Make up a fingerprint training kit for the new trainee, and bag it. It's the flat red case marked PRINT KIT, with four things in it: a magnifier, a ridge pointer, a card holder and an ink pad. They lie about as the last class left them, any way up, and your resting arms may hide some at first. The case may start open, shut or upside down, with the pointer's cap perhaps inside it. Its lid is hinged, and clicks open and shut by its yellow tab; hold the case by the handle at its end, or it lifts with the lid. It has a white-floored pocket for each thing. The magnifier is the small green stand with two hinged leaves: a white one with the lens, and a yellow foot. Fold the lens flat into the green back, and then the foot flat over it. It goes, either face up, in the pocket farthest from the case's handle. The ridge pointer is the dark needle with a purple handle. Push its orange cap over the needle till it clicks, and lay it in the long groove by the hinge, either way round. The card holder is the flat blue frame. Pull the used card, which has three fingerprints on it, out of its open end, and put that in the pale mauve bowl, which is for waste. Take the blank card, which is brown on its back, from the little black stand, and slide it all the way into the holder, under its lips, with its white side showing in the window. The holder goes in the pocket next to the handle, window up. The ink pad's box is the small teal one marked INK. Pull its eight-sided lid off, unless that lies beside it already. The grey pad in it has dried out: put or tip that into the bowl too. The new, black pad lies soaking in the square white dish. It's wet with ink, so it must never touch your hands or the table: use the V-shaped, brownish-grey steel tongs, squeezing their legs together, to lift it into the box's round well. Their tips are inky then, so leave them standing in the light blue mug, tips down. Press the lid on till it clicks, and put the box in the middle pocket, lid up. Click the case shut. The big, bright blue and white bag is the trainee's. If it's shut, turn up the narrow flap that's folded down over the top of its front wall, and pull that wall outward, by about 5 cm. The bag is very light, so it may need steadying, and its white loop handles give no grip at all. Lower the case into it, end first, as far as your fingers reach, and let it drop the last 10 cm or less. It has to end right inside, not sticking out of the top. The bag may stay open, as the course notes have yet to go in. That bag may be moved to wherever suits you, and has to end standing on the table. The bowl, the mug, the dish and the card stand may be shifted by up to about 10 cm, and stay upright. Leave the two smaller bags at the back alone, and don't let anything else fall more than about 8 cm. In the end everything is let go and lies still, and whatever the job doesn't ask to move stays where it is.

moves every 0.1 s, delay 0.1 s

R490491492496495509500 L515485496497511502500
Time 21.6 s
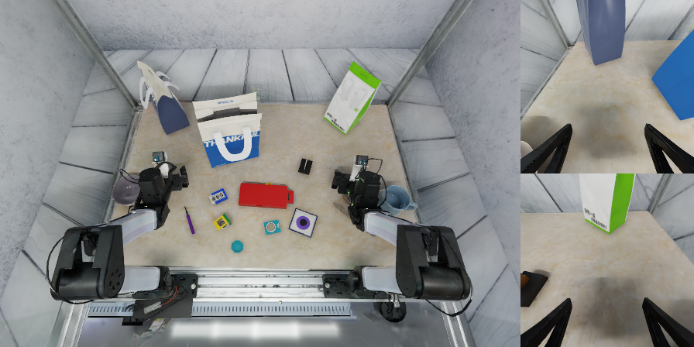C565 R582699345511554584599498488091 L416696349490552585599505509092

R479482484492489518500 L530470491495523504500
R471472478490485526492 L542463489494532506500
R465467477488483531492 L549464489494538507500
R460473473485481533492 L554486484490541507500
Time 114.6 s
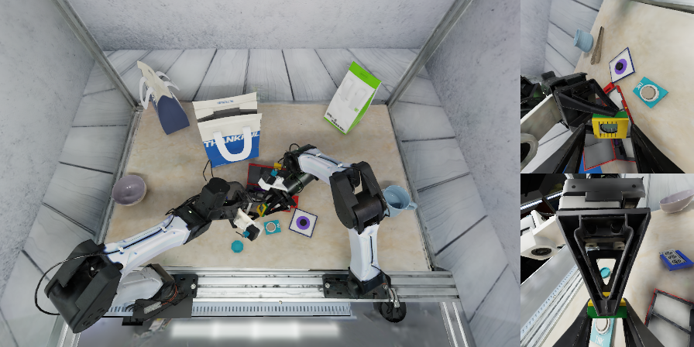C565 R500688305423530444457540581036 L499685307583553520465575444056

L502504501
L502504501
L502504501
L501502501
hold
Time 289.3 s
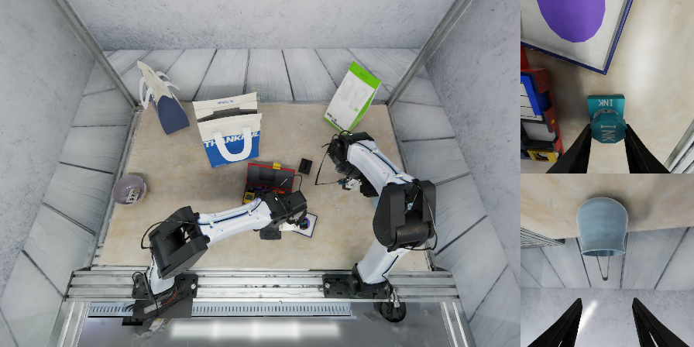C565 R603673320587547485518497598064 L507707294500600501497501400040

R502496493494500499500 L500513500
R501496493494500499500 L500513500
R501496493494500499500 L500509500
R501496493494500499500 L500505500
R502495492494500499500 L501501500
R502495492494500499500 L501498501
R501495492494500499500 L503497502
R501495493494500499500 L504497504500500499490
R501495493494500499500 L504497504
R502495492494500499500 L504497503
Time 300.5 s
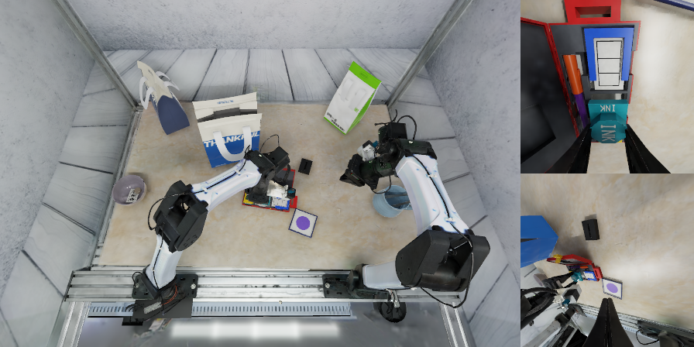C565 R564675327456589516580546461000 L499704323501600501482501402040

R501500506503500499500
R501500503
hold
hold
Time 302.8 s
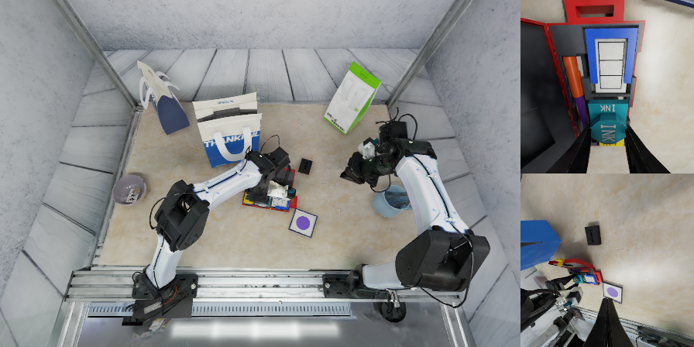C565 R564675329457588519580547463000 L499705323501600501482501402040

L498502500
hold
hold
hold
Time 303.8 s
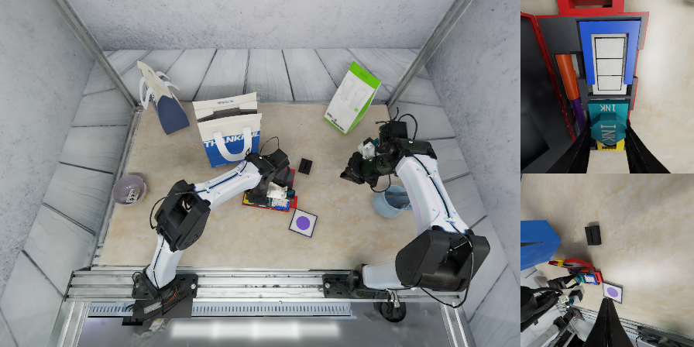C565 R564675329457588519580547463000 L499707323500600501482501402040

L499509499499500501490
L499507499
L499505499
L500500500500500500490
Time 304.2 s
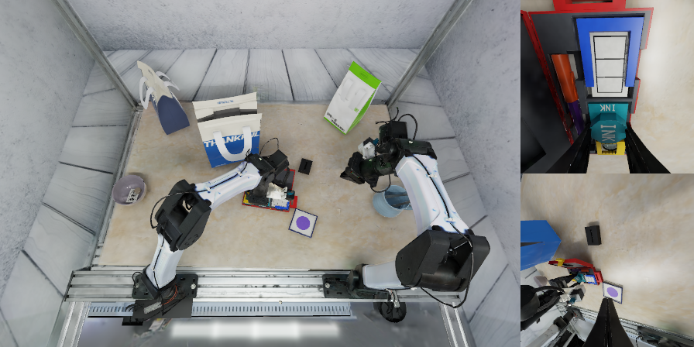C565 R564675329457588519580547463000 L499708323501600501482501402040

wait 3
L500500500500500500514
L500500500500500500511
L500500500500500500510
hold
hold
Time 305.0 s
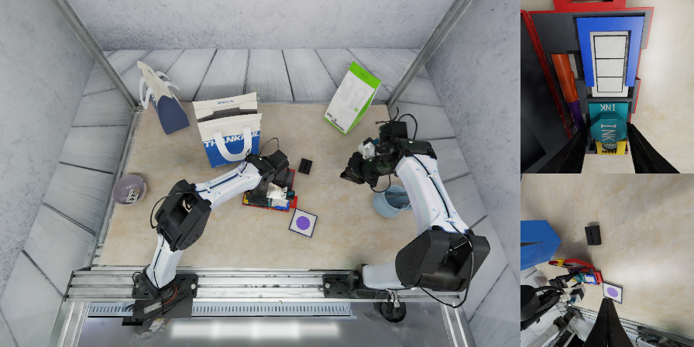C565 R564675329457588519580547463000 L499708323500600501482501402051

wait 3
L500489500
L500477500
L500466500
L502457501
L499458498500495498500
L495461495499489498500
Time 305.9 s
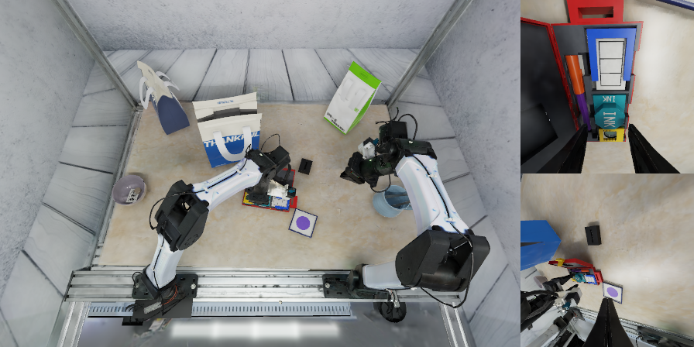C565 R564675329457588519580547463000 L499702323500600501482501402051

L490467490498478497500
L490470488499470495500
R490504508 L489474486498463494500
R481508516 L487479486497460493500
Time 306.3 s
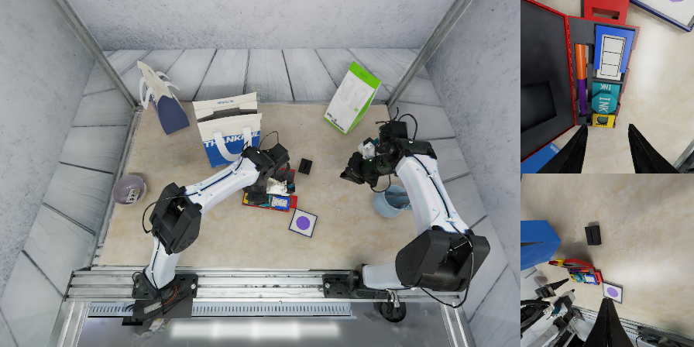C565 R564675329457588519580547462000 L497697320499600499501499400051

R473511524 L489482489497458493500
R470513529 L490484491497457493500
R472510533 L492483492497456492500
R473506536504502500500 L493483493497456492500
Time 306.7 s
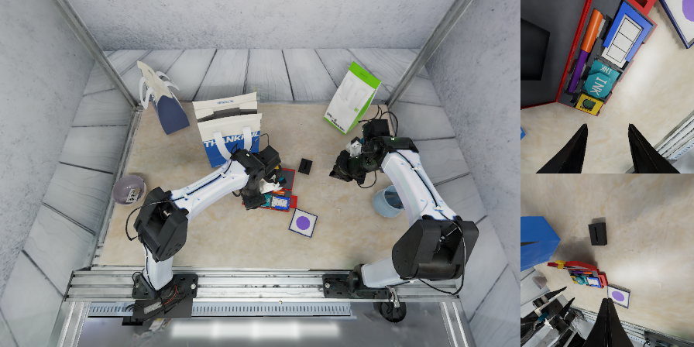C565 R556679333457589515581546462000 L491695316501600495538495408051

R473505537504502500500 L493484494497456492500
R472506536504502500500 L494485495497457493500
R472507536503502500500 L493486496497457493500
R471508535503502499500 L493487497496457493500
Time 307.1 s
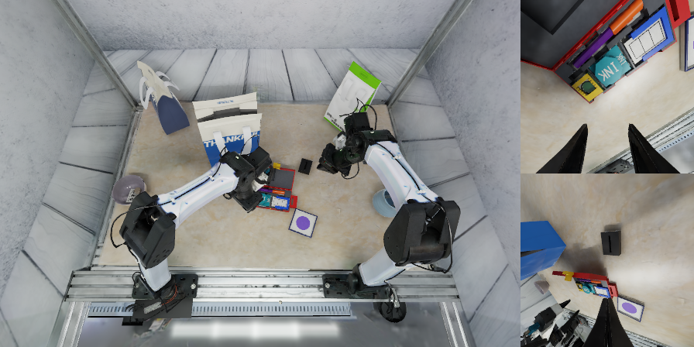C565 R547683342457589516580546462000 L487694313506600493572491431051

R472508534503502499500 L493487499496457493500
R471508533504502499500 L494487500496457493500
R472508529503502500500 L494489501495457493500
R473508527503502500500 L494489502495457494500
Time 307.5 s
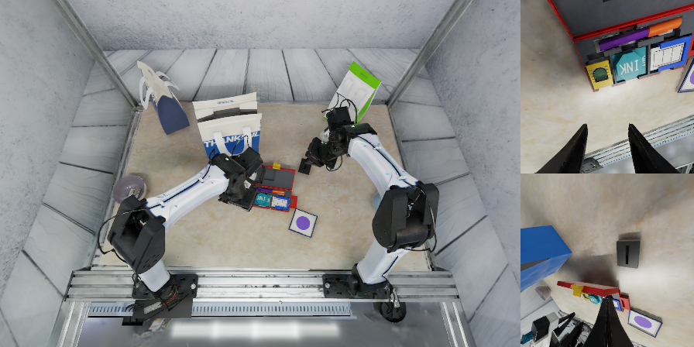C565 R538686350457589516581546462000 L484694312511599491593487466051

R474508522503502500500 L494490504494457494500
R474508517503502500500 L495491505494458494500
R474508514503501500500 L494492505494458494500
R474507514503501500500 L494492506493458494500
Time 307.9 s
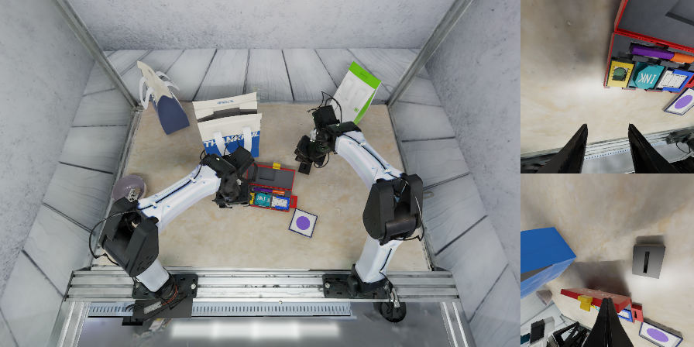C565 R530690353457589516580546462000 L481694312516598490599484507051

R474507515504501500500 L495492507493458494518
R474508514504501500500 L495493509493458494518
R474508514503501500500 L495494509492458495526
R473508514503501500500 L495494510492458495517
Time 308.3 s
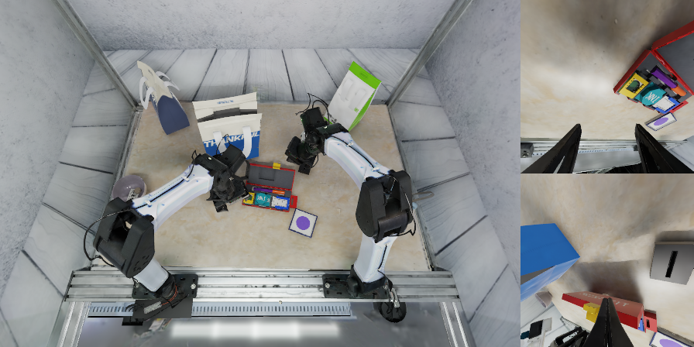C565 R523693354457589516580546462000 L478695314522597490587485546071

R473508514503502500500 L495495511491459495517
R474509513503502500500 L495496512491459494508
R481506512503501500500 L495496512490459494500
R489503512504501500500 L495498512489459495500
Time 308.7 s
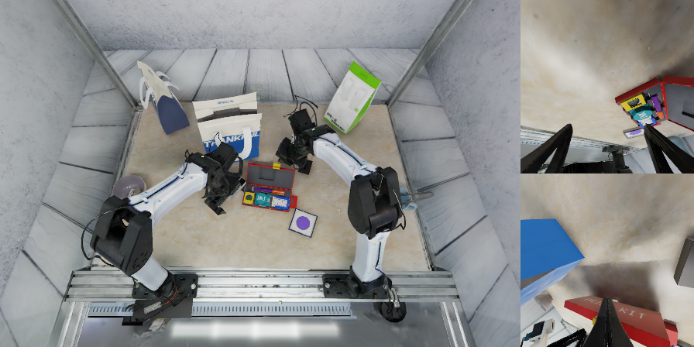C565 R516696355457589516580545462000 L475697317528596490562490578091

R495500511503501500500 L496498513489459495500
R496499509503501500500 L496500512488459495500
R496500509 L497501508491471496500
R496499509503500500500 L499500504494482497500
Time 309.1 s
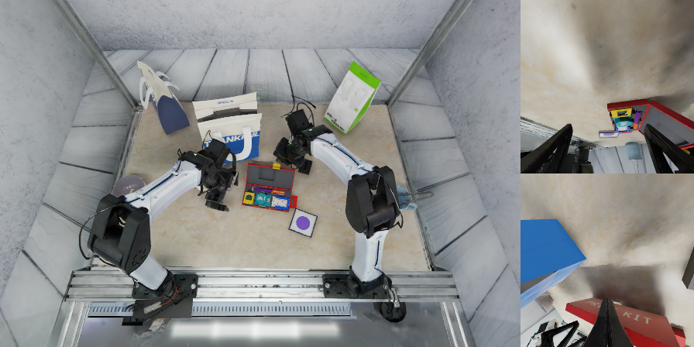C565 R515696356457589517580546461000 L473697321534594493528497596091

R496500508 L502499501496491498500
R497500504 L502499500497495498500
R498501501 L501499499498497498500
L501499499498498498500
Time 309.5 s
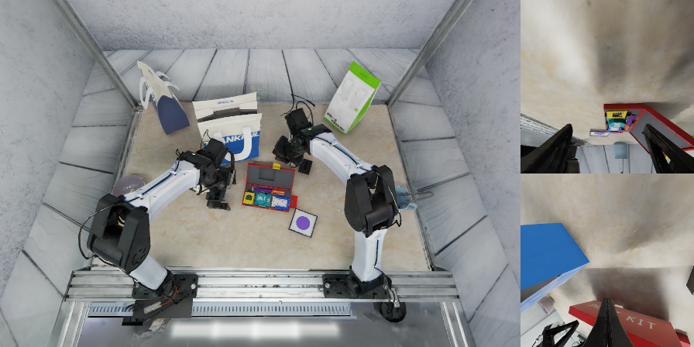C565 R514696358457588519580547462000 L473697321535593494518500598091

hold
hold
hold
hold
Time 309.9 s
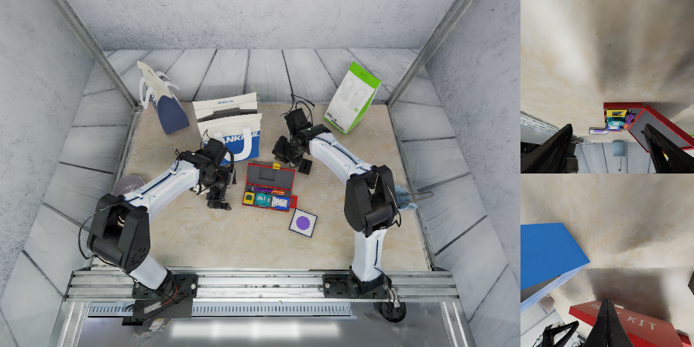C565 R513696358457588519580547462000 L474697321537593493516500599091

hold
R499500493
R498499487
R498496480
R498490474
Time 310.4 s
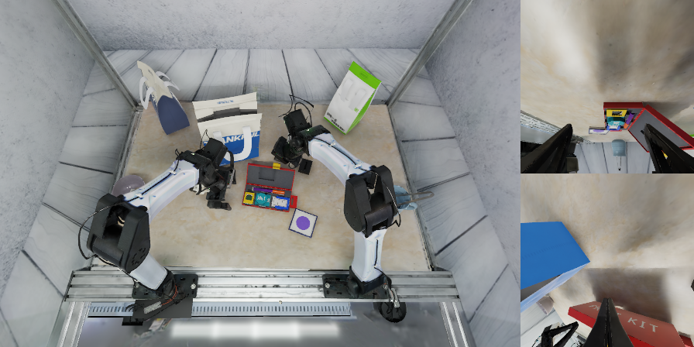C565 R513697358457588519580547463000 L474697321537593493516501599091

R499480468
R498476463
R498479459
R498484457497500500500
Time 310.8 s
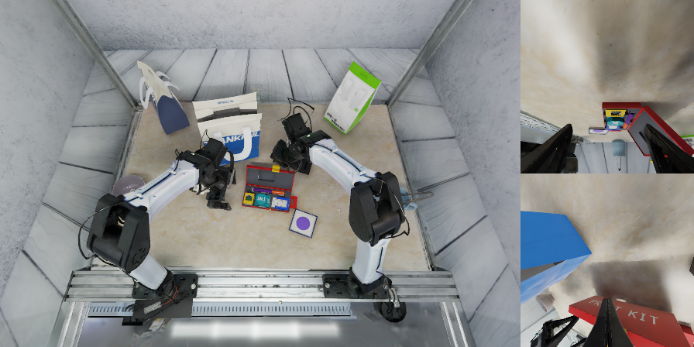C565 R511693352457588522580548464000 L474697321537593493516501599091

R500492455496500499500
R500498454496500499500
R501504455495500499500
R503507456496501499500
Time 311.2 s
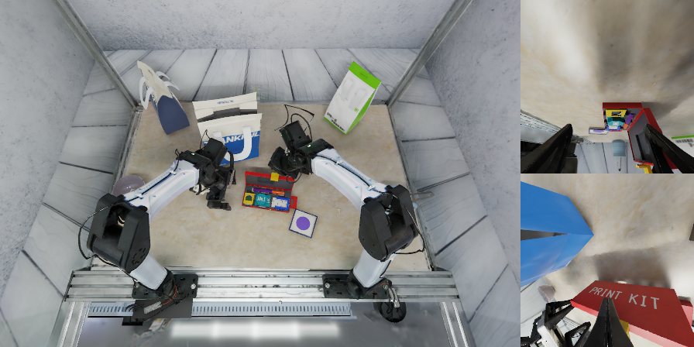C565 R509689341457588521580548464000 L474697321537593493516501599091

R503505460
R502501463
R500500468
R499503470
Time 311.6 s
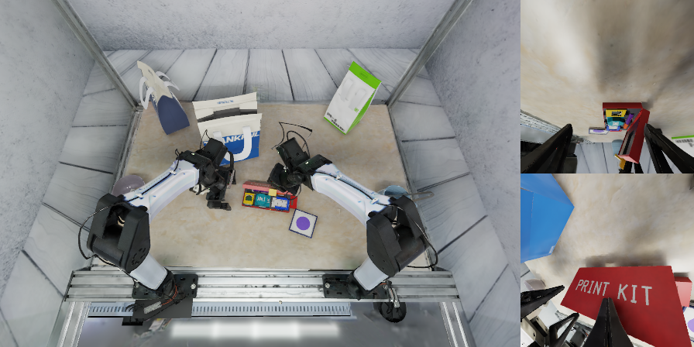C565 R509693328458589517581545462000 L474697321537593493516501599091

R499509472
R499513474
R500515478
R500514483502502502500
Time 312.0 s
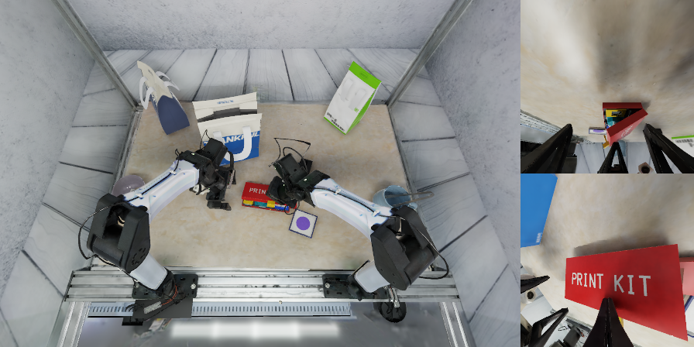C565 R508698319458589516581545462000 L474697321537593493516501599091

R501507490503502502500
R501505493503501502500
R501503495503501502500
R501504494503501502500
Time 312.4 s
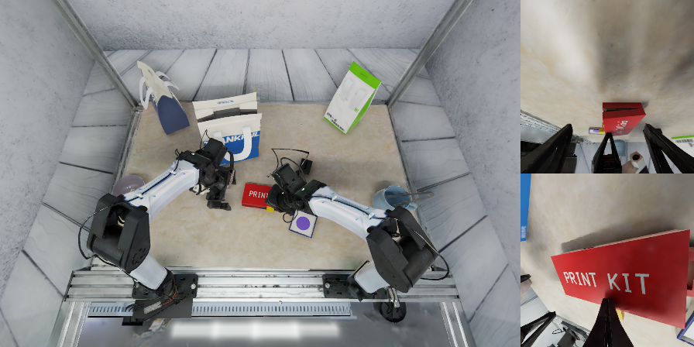C565 R507703316458589517581545462000 L474697321537593493516501599091

R502505494
R503506494
R504504495
R505507494
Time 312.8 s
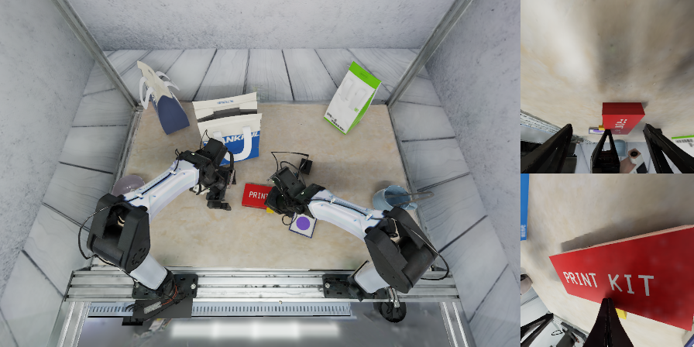C565 R506705315456588519580547463000 L474697321537593493516501599091

R506510492
R507511491
R508511490498500497500
R510511490497500496500
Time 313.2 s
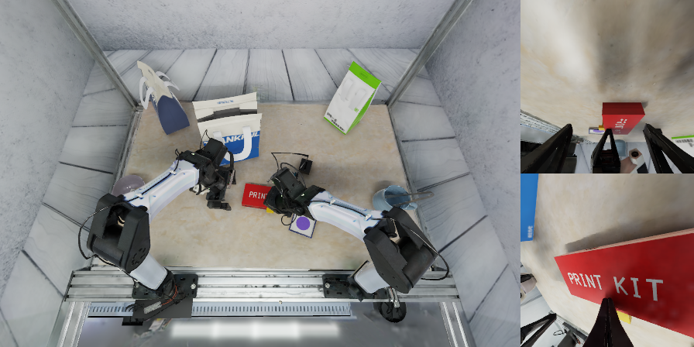C565 R505705316454586521578550464000 L474697321537593493516501599091

R510511489497500496500
R510511489497500496500
R510511489497500496500
R510511489497500496500
R510511489497500496500
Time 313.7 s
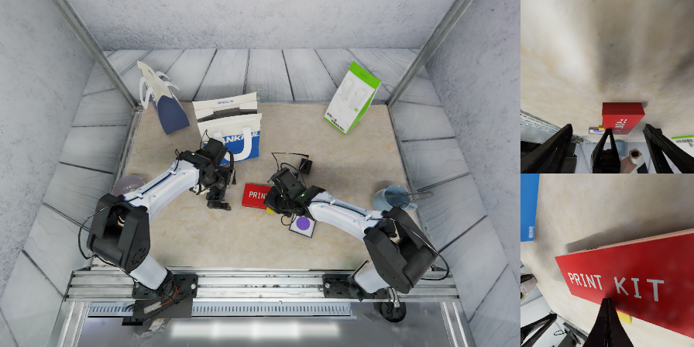C565 R505705316454586521578551464000 L474697321537593493516501599091

R510511489497500496500
R508500492497500497500
R506489494498500498500
R503477496
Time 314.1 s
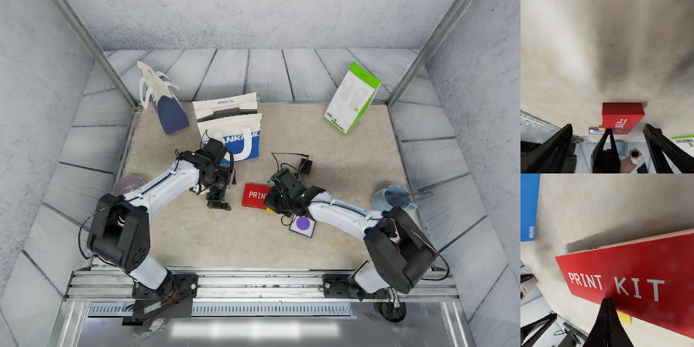C565 R505705316454586522578551464000 L474697321537593493516501599091

R501467499500500500500
R502457509506496503500
R506453516511493506500
R513454522515488507500 L505502504
